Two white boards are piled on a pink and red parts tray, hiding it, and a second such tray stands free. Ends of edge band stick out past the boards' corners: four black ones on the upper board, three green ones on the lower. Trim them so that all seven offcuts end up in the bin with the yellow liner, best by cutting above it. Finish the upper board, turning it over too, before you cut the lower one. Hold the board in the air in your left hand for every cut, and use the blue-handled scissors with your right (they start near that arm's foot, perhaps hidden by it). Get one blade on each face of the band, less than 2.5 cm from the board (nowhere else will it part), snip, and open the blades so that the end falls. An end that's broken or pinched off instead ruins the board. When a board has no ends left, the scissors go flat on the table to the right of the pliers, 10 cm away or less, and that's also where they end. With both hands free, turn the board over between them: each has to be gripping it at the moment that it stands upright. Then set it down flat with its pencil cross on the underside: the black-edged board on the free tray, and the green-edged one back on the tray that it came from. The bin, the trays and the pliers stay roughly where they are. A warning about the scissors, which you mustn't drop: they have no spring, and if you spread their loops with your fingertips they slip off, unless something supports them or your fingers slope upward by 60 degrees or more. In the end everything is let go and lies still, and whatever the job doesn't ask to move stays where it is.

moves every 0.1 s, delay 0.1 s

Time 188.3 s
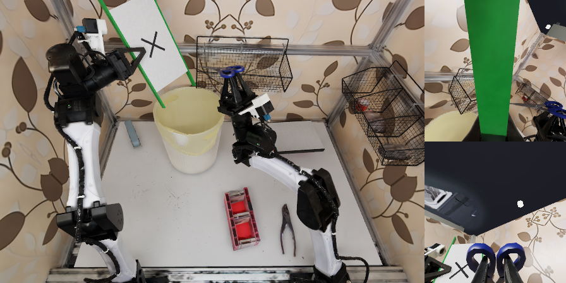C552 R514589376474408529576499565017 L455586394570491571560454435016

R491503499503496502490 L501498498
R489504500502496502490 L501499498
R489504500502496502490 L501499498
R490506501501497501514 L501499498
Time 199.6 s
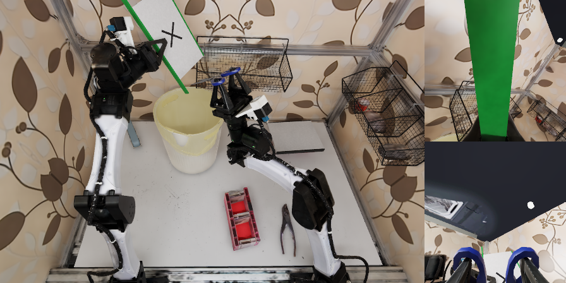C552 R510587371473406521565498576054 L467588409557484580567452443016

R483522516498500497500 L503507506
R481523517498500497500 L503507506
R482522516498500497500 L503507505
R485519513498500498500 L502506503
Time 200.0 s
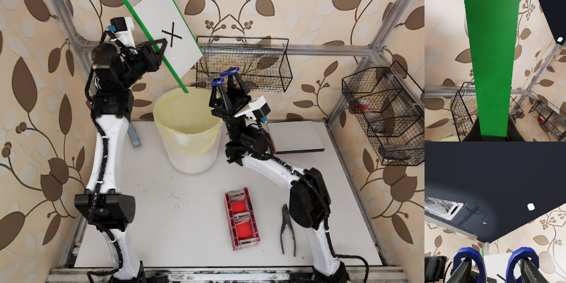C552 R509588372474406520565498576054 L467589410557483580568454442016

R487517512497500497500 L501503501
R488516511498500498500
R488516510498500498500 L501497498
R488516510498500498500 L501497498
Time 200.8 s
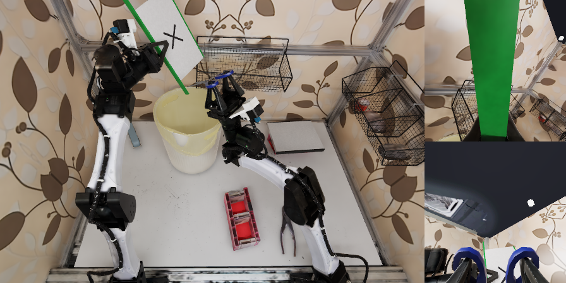C552 R506593376472407522565498576054 L467591411557484580568454443016

L500497498
L500497498
L500497498
L500497498
R496503501 L500497498
R492505501 L500498498
R489508502 L500498498
R486510502
R485511504 L500498499
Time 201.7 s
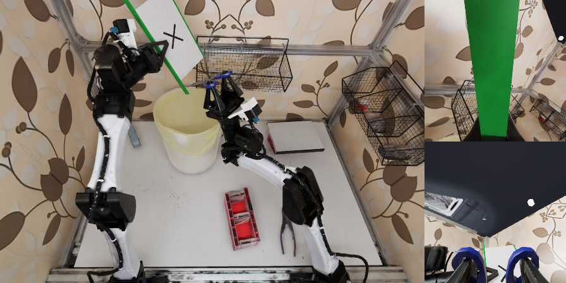C552 R504594376471407522565498576054 L467591411558484580568454442016

R487510506
R487510509 L500498499
R487511510
R488510509
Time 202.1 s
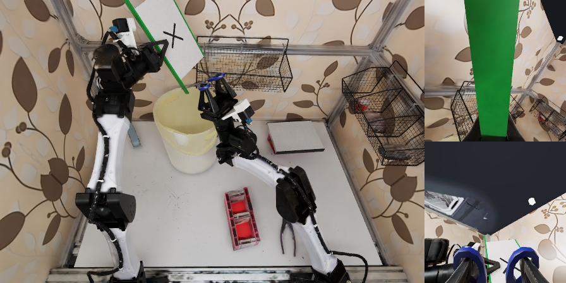C552 R500597378471407522565498576054 L467590411558483580567455442016

R489508508
R491504507
R492502507
R493502507
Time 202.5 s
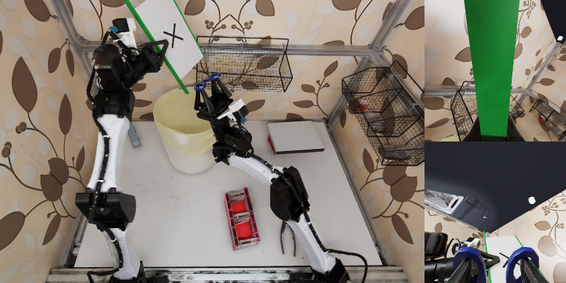C552 R498599381471407522565498576054 L467590411558483580567455442016

R492504508
R491504509
R493504508
R495504506499500500495
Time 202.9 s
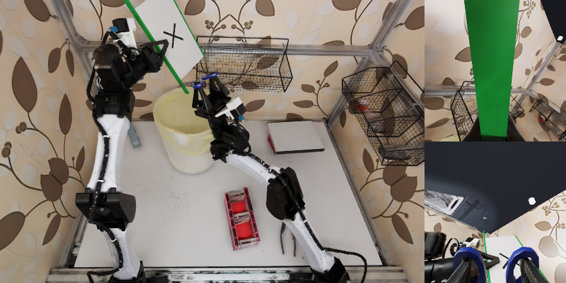C552 R496599383472406521565497576054 L467590411558483580567455442016

R496504504499500500495
R497503502499500500493
R498503502499500500493
R498502501499500500493
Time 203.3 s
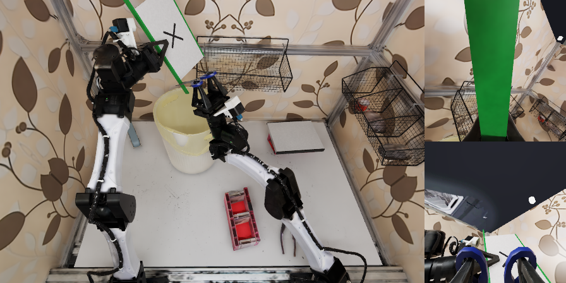C552 R495599383471407522565497576046 L467590411558483580567455442016

R499502501499500500493
R499502501499500500493
R499502501499500500493
R499502501499500500493
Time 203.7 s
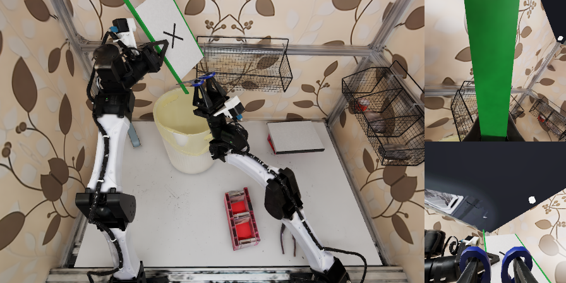C552 R495599383471407522565498576037 L467590411558484580567454442016

R499502501499500500493
R499502501499500500493
R499502501499500500495
R499502501499500500495
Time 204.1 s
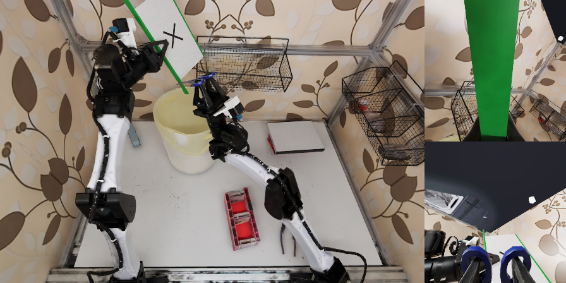C552 R495599383471407522565498576034 L467590411558484580568454442016

R499502501500500500507
R499502501
R500501501500500500514
hold
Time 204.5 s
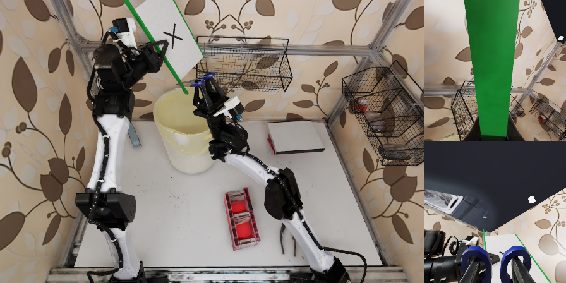C552 R495599383472407522565498576036 L467590411558484580568454442016

hold
R500500500500500500493
R501498499
R501498498501500501504
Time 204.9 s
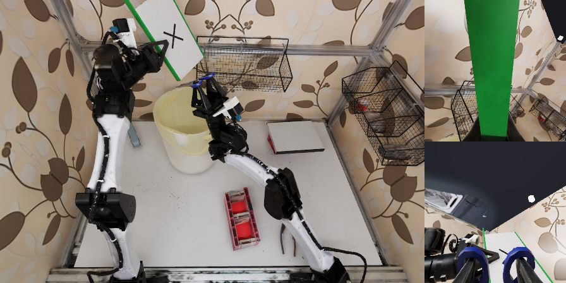C552 R495600384471407523565498576043 L467590411558484580567454442016

R501498498501500501513
R501498498501500501511
R502497498
R502496498
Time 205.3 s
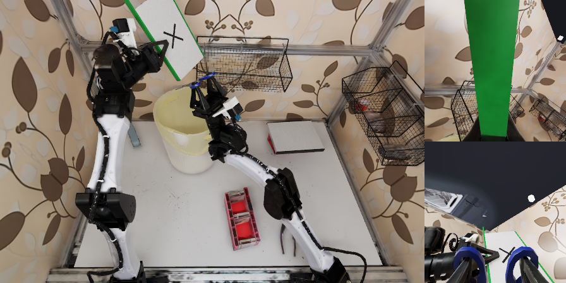C552 R495601384471407523565498576053 L467590411558484580568454442016

R502496498
R501498499
hold
hold
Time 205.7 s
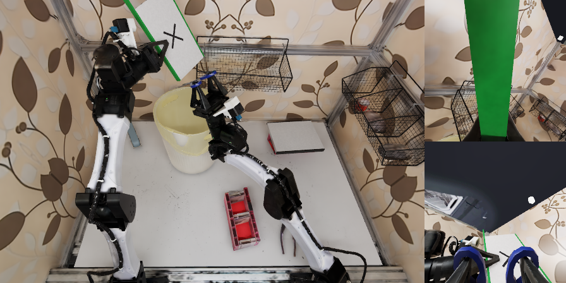C552 R495599384472407522565498576054 L467590411558484580567454442016

hold
R502499499
R503498497
R508493493
R514485488
R524469478
R536451467506501505500
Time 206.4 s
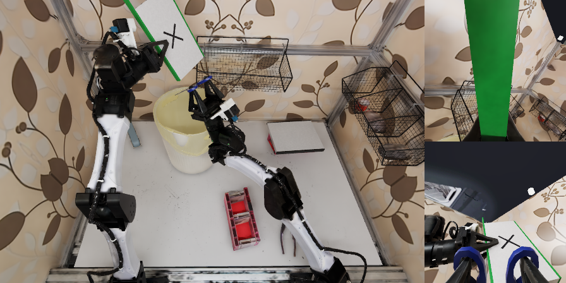C552 R492606387466410528565499576054 L467590411558484580567454442016

R543440461508501507500 L502503499
R545441461508502507500 L505505497500501500490
R542447465506503505500 L511512495499502501490
R538453469504503504500 L518515489498503501490
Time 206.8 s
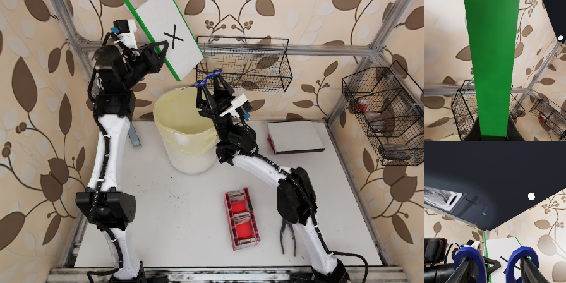C552 R500594378469409526565499576054 L468592412558485580567454442016

R535456474504505503500 L527514480500505502490
R534457478503506502500 L531509472503505503490
R527468485502505502500 L523494472506504503490
R523472489501505501500 L522493472508503503490
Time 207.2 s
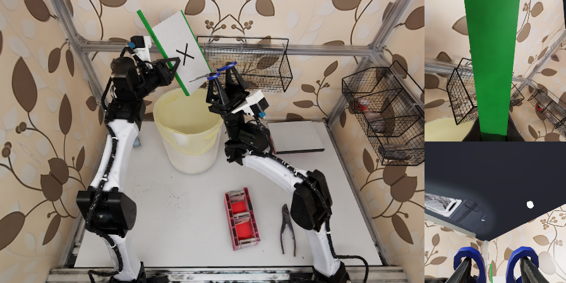C552 R509581371473407523568498574054 L477606410563494577564448444016

R520475491501505500500 L521496474508503503490
R518477493500505500500 L521503475506503503490
R520474491501506500500 L526508476505504504490
R521472489501506501500 L527512477505505504490
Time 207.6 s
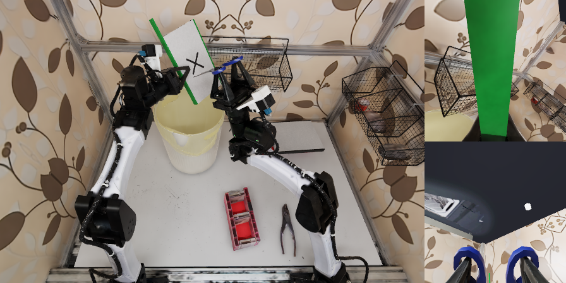C552 R510579370473407525570498572054 L483609406566494575563449441016

R521472489502506501500 L525511477505504504490
R520473489502505502500 L526510476505504504490
R520473489502505502500 L526509475505504503490
R520473489503505502500 L522505476506504503490
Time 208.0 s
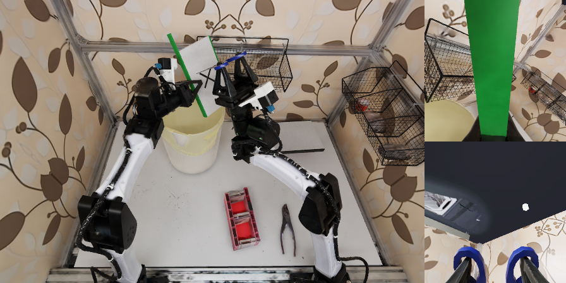C552 R511576370473408527572498569054 L493619402570499571561449439016

R520473488503504502500 L523506476506504503490
R521474487504504503500 L523507477506504503490
R520476487504503503500 L517502480506503502490
R520477487504503503500 L516501481506503502490
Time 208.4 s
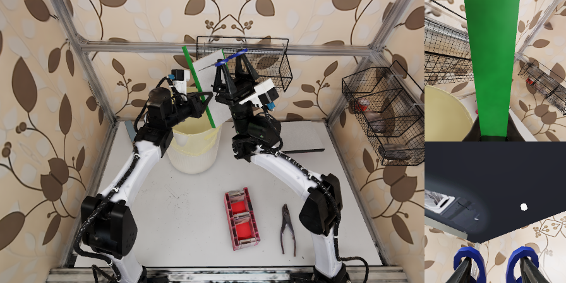C552 R512574370473408528574498567054 L503628397574503567559449437016

R519479487504502503500 L513498483506502502490
R519480488503502503500 L509495484507502501490
R518480488503502503500 L508493485507502501490
R516483490503501503500 L505491486507501501490
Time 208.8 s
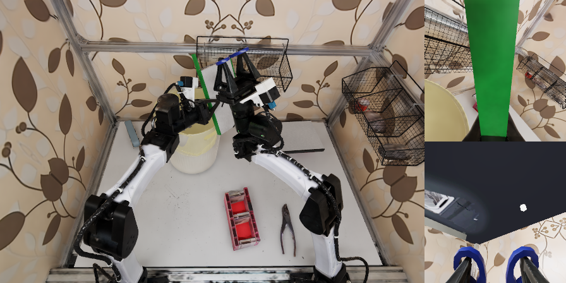C552 R513572370473408528575498566054 L506632395576505565558450436016

R508492495503501502500 L503488487507501500490
R499502502 L501487488507501500490
R493509508 L499486488506501500490
R490512510 L499485489506501500490
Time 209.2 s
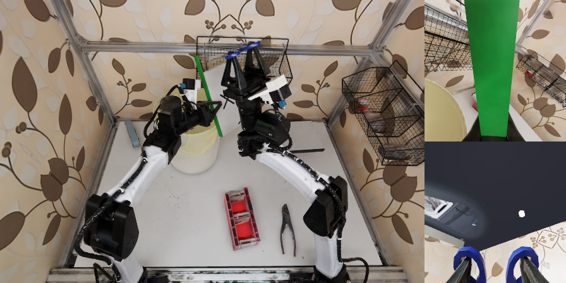C552 R517567367477406524576498565054 L508633395576505565558450436016

R487517514 L499486489506501500490
R484521518497500497500 L499486489506501500490
R482524520497500497500 L499487490506501500490
R483523519497500497500 L500490493504500500490
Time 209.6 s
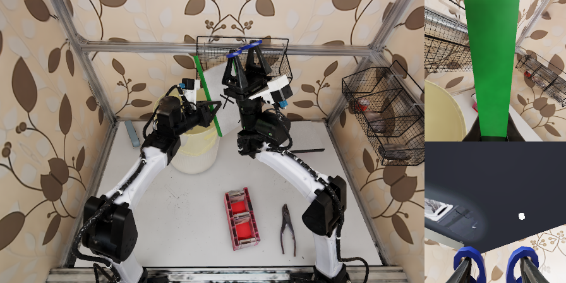C552 R518566367478405523576498565054 L507631393576503565558452434016

R485520516497499497500 L501496497
R487517514498499498500 L501503500
R489516512 L501507502
R488516512498499498500 L500507503
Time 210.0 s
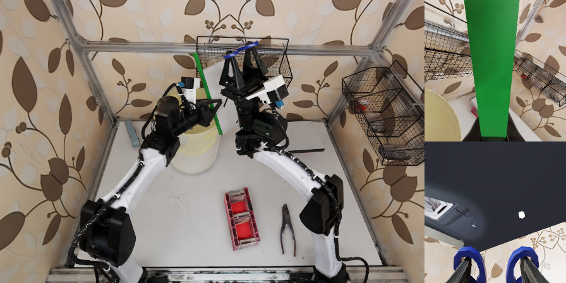C552 R516568368478405523576498565054 L508627391576500565557455432016

R488518513497499497500 L500505503
R488518513497499497500 L500505502
R488516512497499497500 L500505502
R491513510 L500504502
